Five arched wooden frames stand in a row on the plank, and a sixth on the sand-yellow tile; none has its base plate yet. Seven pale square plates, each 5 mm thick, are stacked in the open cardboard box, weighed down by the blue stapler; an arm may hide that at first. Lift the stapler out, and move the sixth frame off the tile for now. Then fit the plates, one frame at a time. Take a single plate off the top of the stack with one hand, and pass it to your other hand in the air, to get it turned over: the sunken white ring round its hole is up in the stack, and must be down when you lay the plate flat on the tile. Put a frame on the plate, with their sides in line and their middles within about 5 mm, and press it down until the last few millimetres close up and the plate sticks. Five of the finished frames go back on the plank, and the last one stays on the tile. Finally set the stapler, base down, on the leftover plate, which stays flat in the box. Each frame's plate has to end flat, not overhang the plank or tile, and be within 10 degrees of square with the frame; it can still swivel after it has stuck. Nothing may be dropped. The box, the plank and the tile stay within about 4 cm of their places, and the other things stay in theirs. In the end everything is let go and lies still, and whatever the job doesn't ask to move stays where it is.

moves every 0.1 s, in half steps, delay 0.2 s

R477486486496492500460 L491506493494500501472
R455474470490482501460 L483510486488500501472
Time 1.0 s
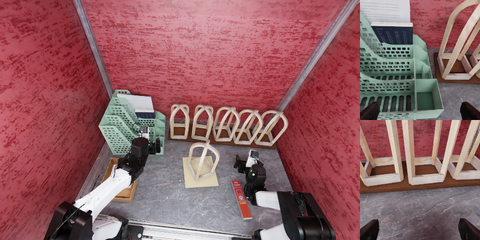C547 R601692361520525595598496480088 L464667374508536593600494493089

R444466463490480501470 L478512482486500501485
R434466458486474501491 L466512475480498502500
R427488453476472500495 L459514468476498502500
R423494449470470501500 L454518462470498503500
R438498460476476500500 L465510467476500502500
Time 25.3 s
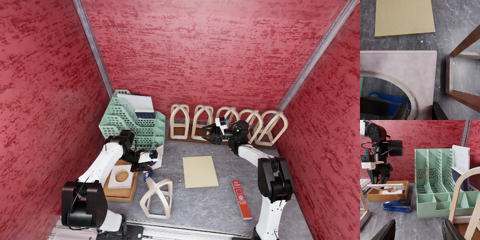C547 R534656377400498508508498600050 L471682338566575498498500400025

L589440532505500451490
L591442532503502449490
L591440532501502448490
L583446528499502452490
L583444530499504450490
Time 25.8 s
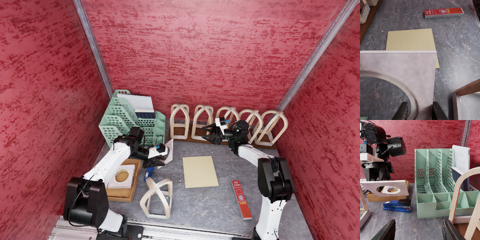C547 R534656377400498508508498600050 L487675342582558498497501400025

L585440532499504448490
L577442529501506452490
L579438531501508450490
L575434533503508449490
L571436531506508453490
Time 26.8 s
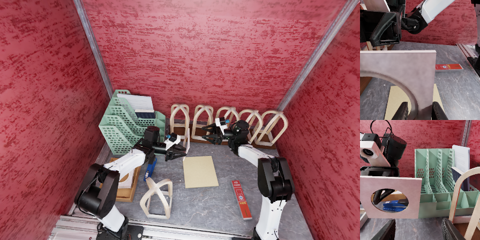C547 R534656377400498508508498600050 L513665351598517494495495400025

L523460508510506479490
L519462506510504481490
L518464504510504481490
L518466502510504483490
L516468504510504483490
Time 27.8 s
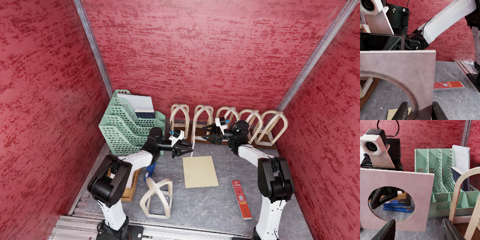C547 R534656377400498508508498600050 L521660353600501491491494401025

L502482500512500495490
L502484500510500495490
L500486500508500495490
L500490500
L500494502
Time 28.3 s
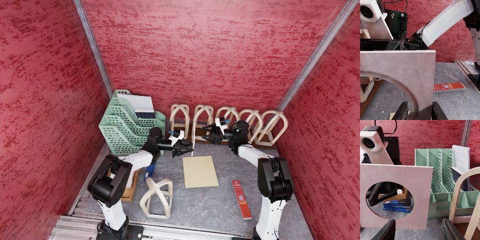C547 R534656377400498508508498600050 L521658353600500490490497400025

hold
hold
hold
R480502504498502498493
R465504507496502498493
R459504510494504499500
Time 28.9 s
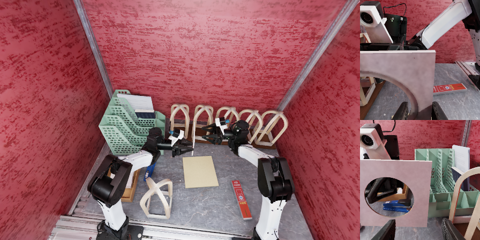C547 R534656377400498508508498600050 L521657353600499490490499400025

R455500510494504499500
R459496514
R469492517
R473492517
R473496515
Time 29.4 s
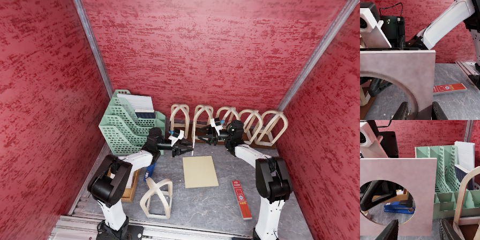C547 R528658377400500508508501600044 L521657353600499490490499400025

R473498515
R471498515
R475500514
R481504514
R487508513
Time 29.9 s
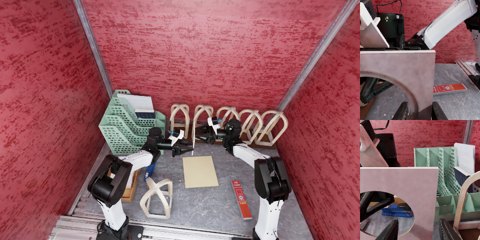C547 R524656377400500509509501600044 L521657353600499490490499400025

R489508513
R489508513
R491510511
R493514509
R497516506
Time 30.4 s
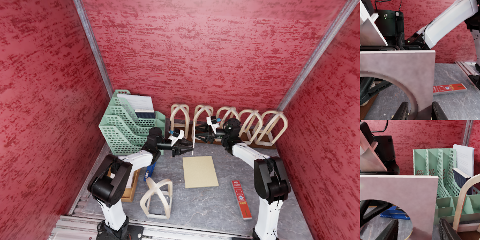C547 R523655378400499510510500600044 L521657353600499490490499400025

R498510504
hold
R500496498
R500496498
hold
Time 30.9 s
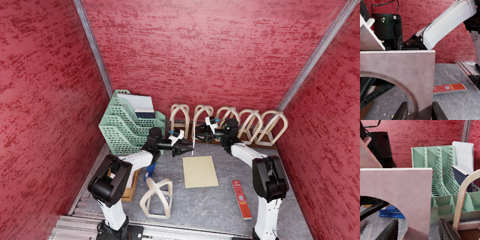C547 R522658379401500510510502599044 L521657353600499490490499400025

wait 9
R500498498502500500460
R500498498502500500460
R502498500502500500475
R502498500502500500475
R500498500502500500475
hold
hold
hold
hold
L500500498500500500522
L500500498500500500522
L500500498500500500519
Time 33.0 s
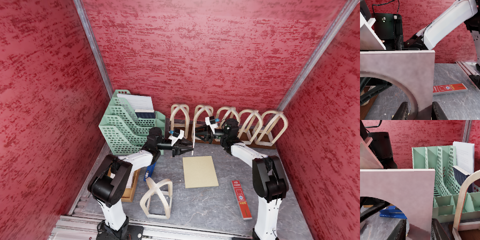C547 R522658379400500510510502600026 L521657354600499491491499400025

hold
hold
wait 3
R520502498495500494490 L482500502
R540506494493500489490 L466500501
R539512492494500478490 L441510491503498510500
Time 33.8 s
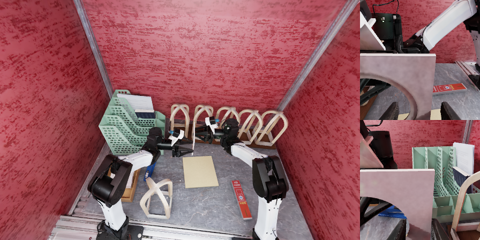C547 R522658379400500510510500600026 L521657353600499490490499400045

R535508489497498470490 L420518481504496520500
R525506484499496466490 L417518472506496524500
R518520476494494462490 L420530459507496531500
R519542470488496457490 L423554453502496538500
R519554470484496459490 L433556454498498538500
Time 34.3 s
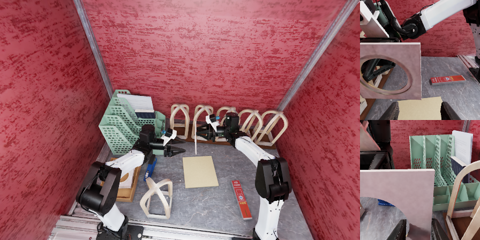C547 R526657380402514510510499599026 L510657353600507495495501400045

R520576474480496456490 L427556453498496540500
R518592474474496454490 L421556449500496544500
R514590475474496458490 L427548453500496540500
R511582471476496458490 L423546453500498542500
R509574469480494456490 L419544455500500544500
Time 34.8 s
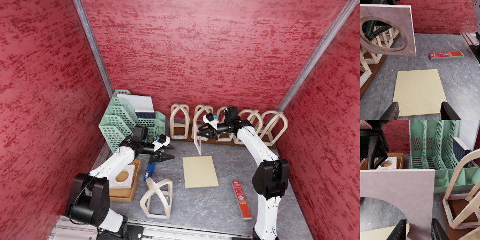C547 R528659379408537510510497599026 L497665348596529500499501400045

R508564473482494461490 L426538461500502540500
R510568473482494459490 L422538463498504540500
R512574473480494456490 L420540463496506543500
R512570475482496459490 L427534467496504539500
R512572473482496458490 L425540467494506541500
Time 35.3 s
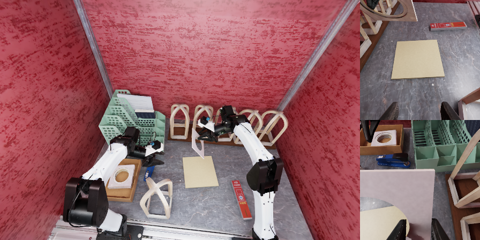C547 R529666377419559508509499600026 L483673345586551503502503400045

R515576468482496456490 L420544465492506543500
R514568475484496461490 L427538469492504539500
R514574475484496459490 L423540467492504539500
R515576472482496458490 L418542463490504541500
R516572474484496459490 L424536465491504537500
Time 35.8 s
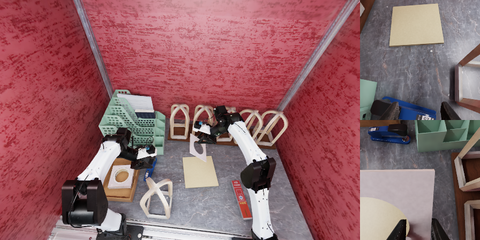C547 R530674375436577506508499600026 L469679342570571504502504400045

R517576470486496457490 L422536461492504539500
R519580466486498455490 L420538457492506541500
R519578468486500459490 L425534455491504537500
R521582464486500457490 L421536449490504539500
R523582464490502457490 L419538447490504541500
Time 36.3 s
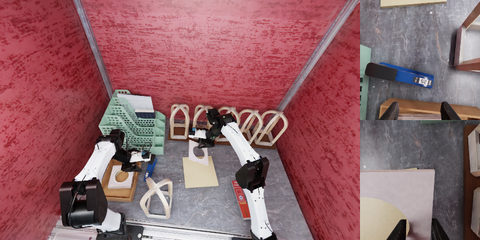C547 R531683373456590503506499600026 L454686341551586505501504400045

R521572468492504461490 L425536449489504537500
R521568468498504460490 L423538449490504539500
R519558472504504461490 L419538453492504541500
R520548476505504465490 L426534457494504539500
R515542485506504473490 L426530461493504537500
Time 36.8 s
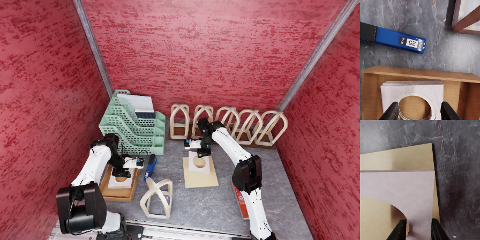C547 R533700367481598498506503600026 L440693335529596503501502400045

R513532493504504482490 L432528464495504535500
R515532491503504486490 L439526466495502531500
R513526489501504490490 L449522467494502527500
R509522487499502492490 L459516472494502521500
R505518487 L476512476495504513500
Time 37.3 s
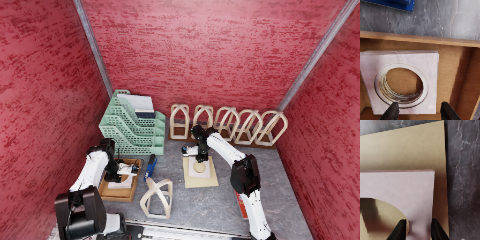C547 R534709365495600501507499600026 L427698331508600502501502400045

R505516487 L488508479495504507500
R507520485 L494506478494504503500
R507518485 L498504478494502501500
R505518485 L500504478492502501500
R504520484 L500504476492502501500
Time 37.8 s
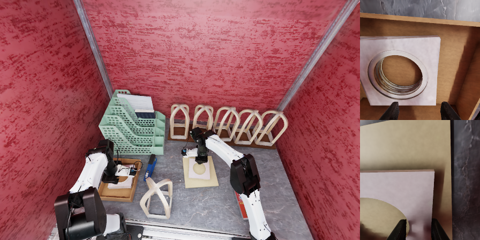C547 R535713365497600502508498600026 L423700331500600503501503400045

R506518483494500497490 L502504478494502499500
R504512484494500497490 L502502482494502499500
R504508484494500497490 L503500486
R504508482494500497490 L503500492
R504508482494500497490 L502500496
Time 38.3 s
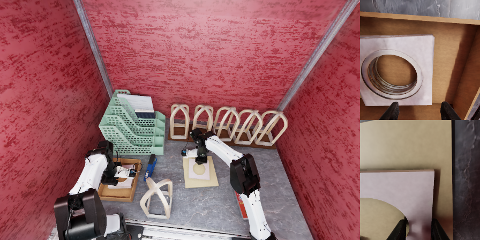C547 R535715365497600503508497600026 L423700329500600501500501400045

R504508482494500499490
R506508483494500499490
R505506485
R503500492
R503500492
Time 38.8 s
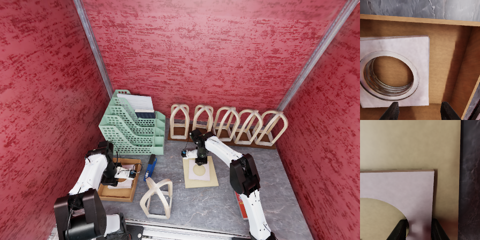C547 R535716364498600502508498600026 L423700328500600500500500400045

R501498494
R501500494
R500500496
hold
hold
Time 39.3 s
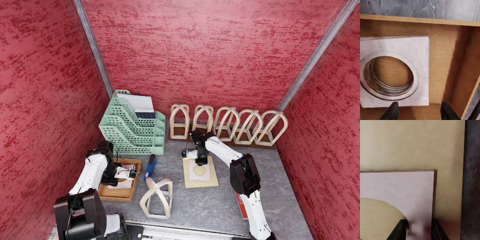C547 R535716364498600502508499600026 L423700328500600500500500400045

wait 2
R500498498498500500514
R500498498498500500514
R500498498498500500513
hold
R497498506
R497498508
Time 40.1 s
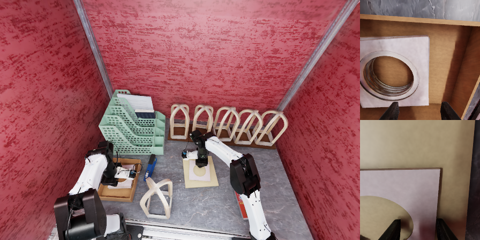C547 R536716362499600499508501600039 L423700328500600500500500400045

R497500508
R497498508
R499468508
R501440506
R505422512505512510500
R513422513502522520500
R519442512503532528500
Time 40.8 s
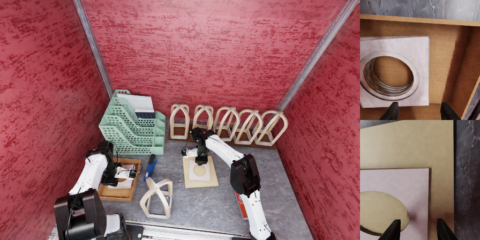C547 R534710365497600502508498600039 L423700328500600500500500400045

R520450524505540536500
R517464531510542539500
R509478535512542541500
R504484540516542541500
R500484544520542542500
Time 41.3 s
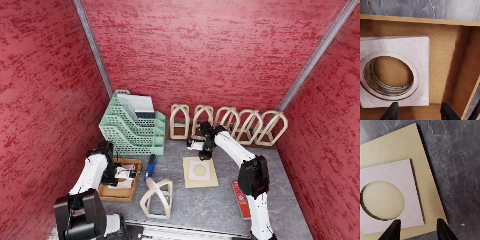C547 R538702367482598506527499596039 L423700328500600500500500400045

R499478550526544542500
R499470556530544541500
R500468562534544541500
R502466564536544541500
R504466566538544539500
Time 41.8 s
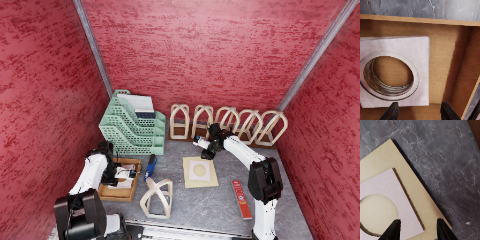C547 R540702370467593517549501587039 L423700328500600500500500400045

R504464568540544538500
R507460570544544536500
R509456570546546536500
R511452571549546534500
R517448575551548529500
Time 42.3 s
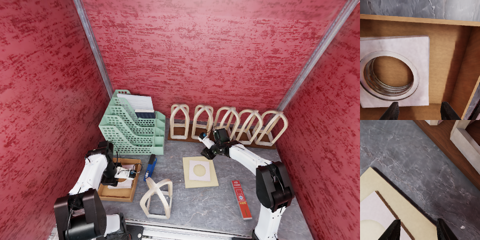C547 R542702376457580542571502570039 L423700328500600500500500400045

R519444575555550527500
R523440574557550525500
R525438572558552523500
R520434568558550521500
R518434565560550520500
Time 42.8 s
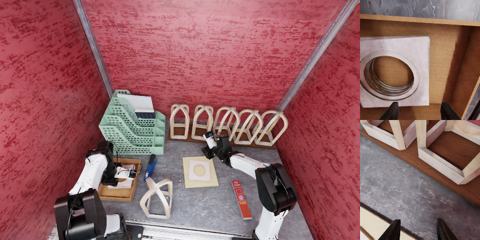C547 R545702384462564567587501549039 L423700328500600500500500400045

R522444560558550519500
R522462546544540514500
R526476540539538510500
R527478534537536509500
R525480532537536509500
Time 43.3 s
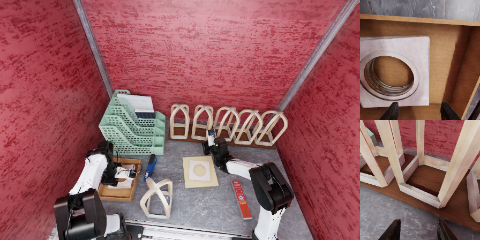C547 R546695392475541588596498528039 L423700328500600500500500400045

R525484526535534507500
R524482524535534505500
R526480522535534505500
R524478520533530505500
R521476514527524506500
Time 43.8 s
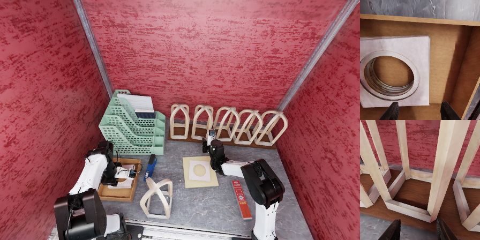C547 R548694396489527596599497512039 L423700328500600500500500400045

R517472512523518506500
R513470509519514506500
R509476507517510506500
R507482507515508505500
R507482505513508505500
